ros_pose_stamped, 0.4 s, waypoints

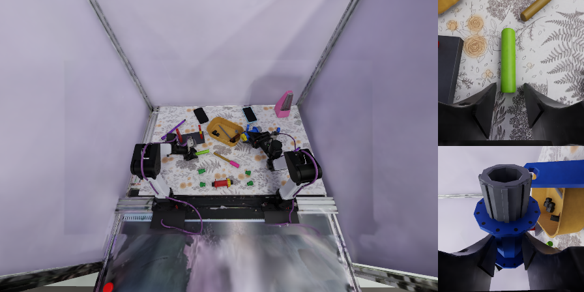R 374 -151 160, 88 48 -3, -2 -2 -100, 34. L 319 184 21, 23 -83 -51, -96 -27 1, 43. Camera -174 11 958, 51 2 -86, 1 -100 -2
right_pose: {position: {x: 0.3744, y: -0.1512, z: 0.1604}, orientation: {x: -0.618, y: 0.363, z: -0.356, w: 0.600}}
right_gripper: {position: 0.0337}
left_pose: {position: {x: 0.3193, y: 0.1836, z: 0.0215}, orientation: {x: 0.694, y: -0.521, z: 0.395, w: 0.302}}
left_gripper: {position: 0.0430}

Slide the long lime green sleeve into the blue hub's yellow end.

right_pose: {position: {x: 0.3744, y: -0.1512, z: 0.1603}, orientation: {x: -0.619, y: 0.364, z: -0.355, w: 0.599}}
right_gripper: {position: 0.0000}
left_pose: {position: {x: 0.3218, y: 0.1826, z: 0.0196}, orientation: {x: 0.697, y: -0.523, z: 0.394, w: 0.293}}
left_gripper: {position: 0.0428}
